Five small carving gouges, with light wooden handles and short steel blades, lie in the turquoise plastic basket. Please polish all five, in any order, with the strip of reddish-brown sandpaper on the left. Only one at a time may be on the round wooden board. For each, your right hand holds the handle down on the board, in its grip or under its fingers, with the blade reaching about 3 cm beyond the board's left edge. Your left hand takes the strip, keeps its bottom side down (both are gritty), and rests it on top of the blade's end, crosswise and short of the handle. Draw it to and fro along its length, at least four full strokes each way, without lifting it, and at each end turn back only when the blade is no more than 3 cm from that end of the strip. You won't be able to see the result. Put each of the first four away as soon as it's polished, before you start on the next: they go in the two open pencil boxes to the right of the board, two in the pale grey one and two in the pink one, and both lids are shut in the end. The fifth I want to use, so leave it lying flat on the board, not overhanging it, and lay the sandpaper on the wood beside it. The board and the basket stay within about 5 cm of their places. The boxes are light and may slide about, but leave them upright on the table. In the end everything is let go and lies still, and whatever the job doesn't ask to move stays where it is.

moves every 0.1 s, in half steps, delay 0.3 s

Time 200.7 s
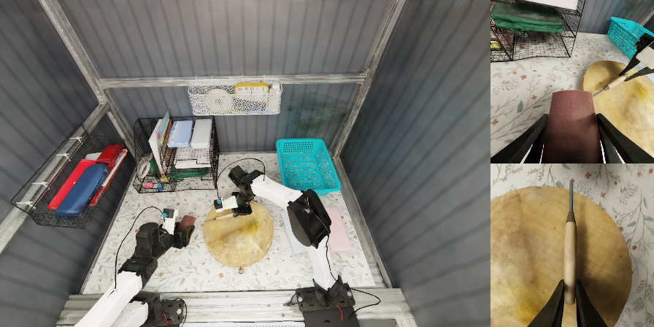C549 R484707357462592490473500596013 L434698341536553577593481470066

R539514506500474504490 L531498486505546506490
R528528497497480504490 L529500487505550506490
R520540492495488503490 L530500484507552505490
R514534488494494501490 L535500480507554505490
R510524488494496501490 L536502479507556505490
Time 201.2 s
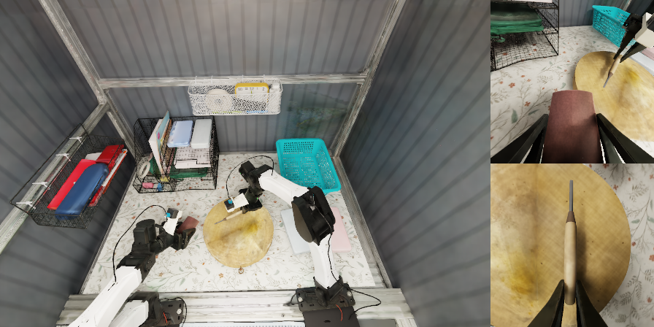C549 R492707361463592486454495589013 L436699341547554569586487451066

R508514494496498502520 L536500479507556505490
R508510494496500502520 L535500477507554505490
R515480494495504503516 L534502475507552505490
R523452497494510501500 L533502473505550504490
R526442498494512501500 L527504474503540501490
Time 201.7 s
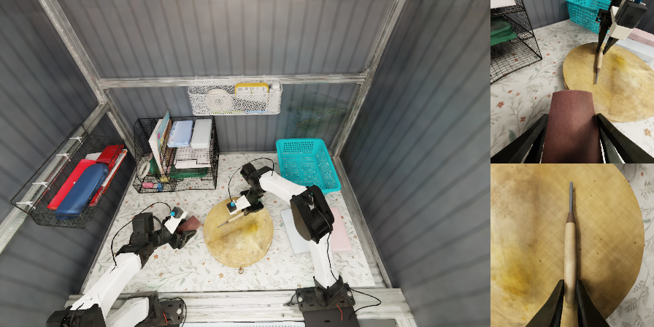C549 R493711361464592485450495587024 L438699341561556557570496429066

R537426501498516501500 L553506477498528496490
R547418500499520503500 L579510479496518493490
R557410497499524503500 L600512484495514491490
R570418495499526503500 L599518491494504492490
R579430490499528503500 L591522497492496493490
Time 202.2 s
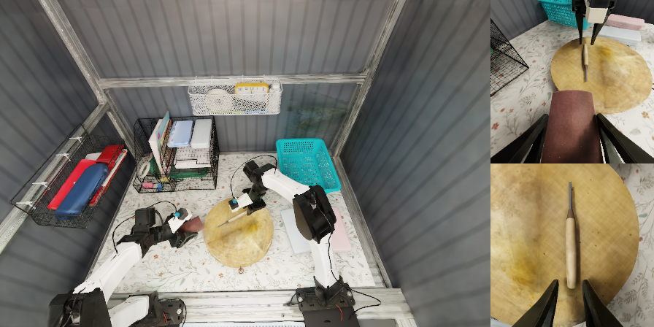C549 R496707361463592484454497589032 L443698340568557545553504415066

R585444485496528502500 L589524501491492496490
R588452479496528500500 L588522504493490495490
R585454480496526500500 L588522504493490495490
R584454479496526500500 L587516506495490494490
R585452480496526500500 L589510510497490495490
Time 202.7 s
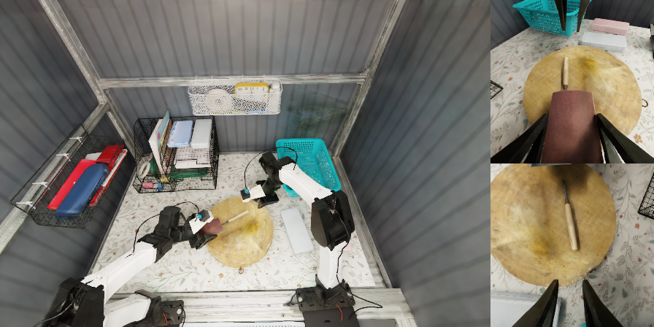C549 R510695363460591492469494595032 L463699338572557540546504411066

R584454479496526500500 L592500517501492493490
R583456477496526500500 L595494518503492492490
R557468475496518500500 L592506515501492493490
R530480475496510502500 L589520510499492494490
R510488477495504503500 L565520507499494494490
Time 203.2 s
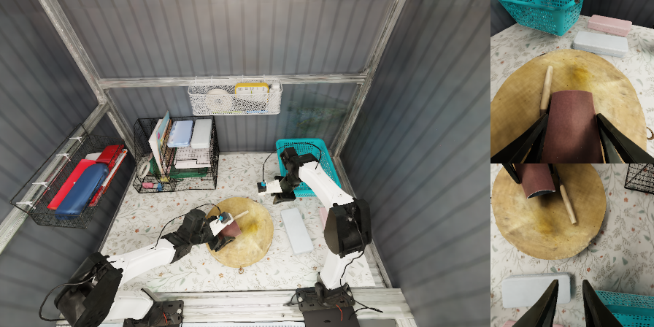C549 R526688364460591499485494599032 L481704338571559539547502412066

R507492478 L540528504497494495490
R502490478 L522530502497494495490
R501490481 L515540499495496496490
R502490483 L511550492494500497490
R502492490 L509538486495502496490
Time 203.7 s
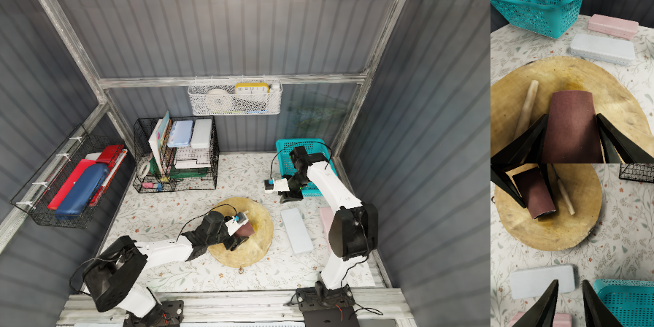C549 R531685363459591501491495599032 L492708340569559541549503413066

R500500500500500500500 L500500500500500500490
R500500500 L500500500
L496502497
L499502494
L499502494
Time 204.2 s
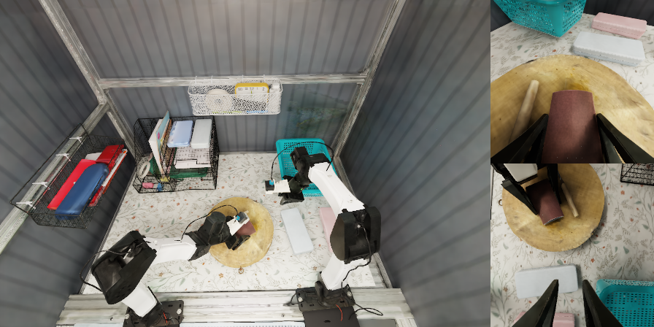C549 R531684361458591500491496599032 L493711342569559543551503414066

L499502494
L499502494498500501515
L498502496498500501515
L500502496498500501511
L502502495
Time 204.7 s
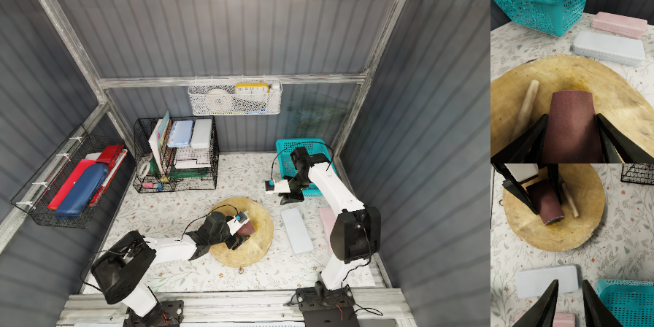C549 R531684360459591500491496599032 L493711342568559543551503414067

L502502495
L500502496
L501478497
L499454498
L494430497
L490416498
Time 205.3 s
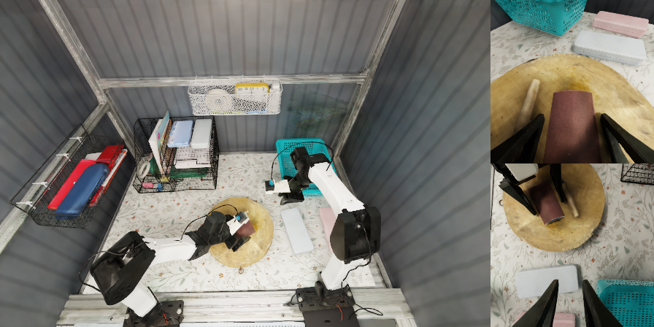C549 R531684360459591500491496600032 L493711341568560543552503414079

L465420480
L441428465
L420434456
L415442450493504504500
L441480456490506507500
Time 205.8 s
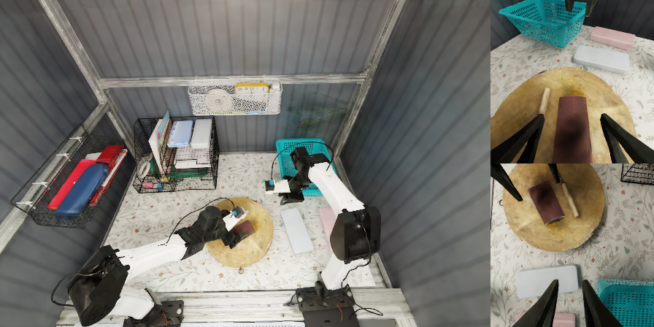C549 R531684360459591500491496600032 L490695340569558544552504415079

L470514468489506508500
L493532479489506508500
L499528489491504505500
L501522493495504503500
L502518495495504503500
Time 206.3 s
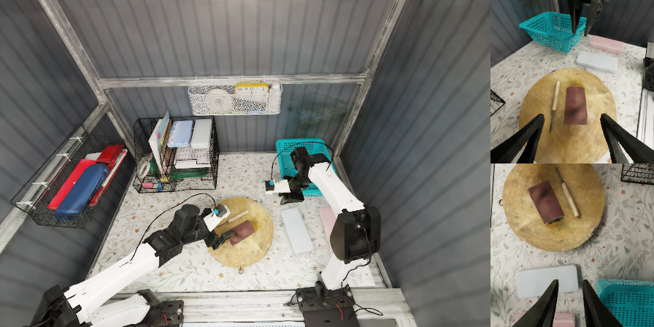C549 R531684360459591500491496600032 L478682334568557546553504415079

L503518496
L501514497
L499508498
hold
hold
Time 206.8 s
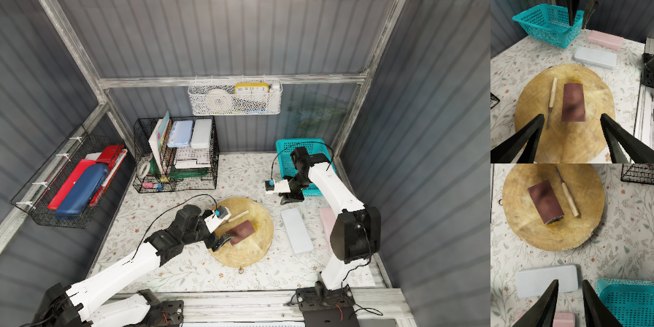C549 R531684361459591500491496600032 L478685333568559543551503414079

hold
hold
hold
hold
hold
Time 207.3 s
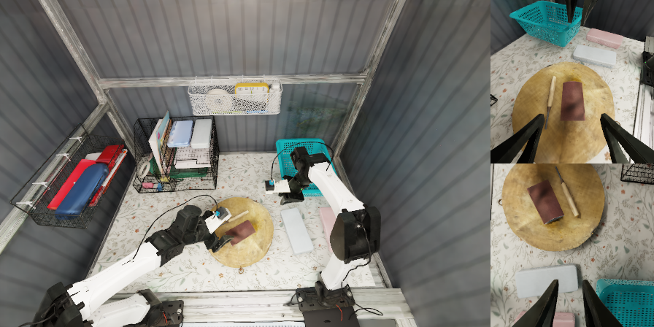C549 R531684361459591500491496600032 L478686333568560542551502414079

hold
hold
hold
hold
hold
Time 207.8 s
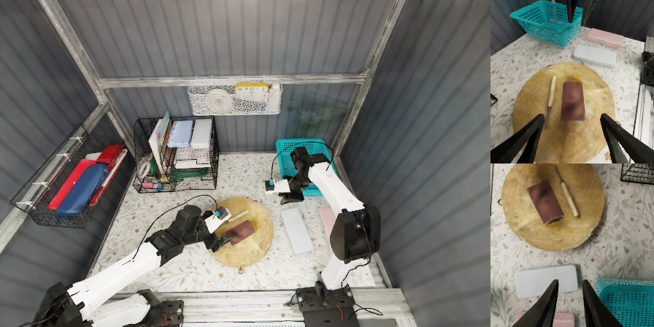C549 R531684361459591500491496600032 L478686333568560542551502414079

hold
hold
hold
hold
hold
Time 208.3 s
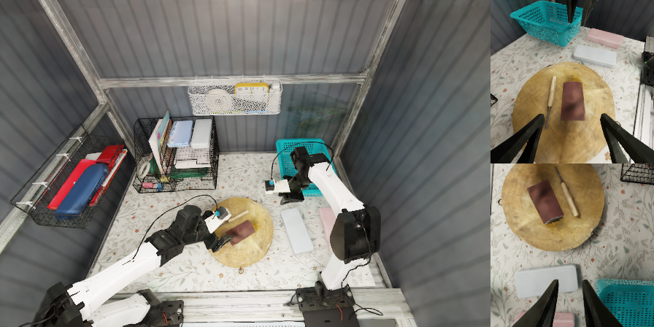C549 R531684361459591500491496600032 L478686333568560542551502414079

done
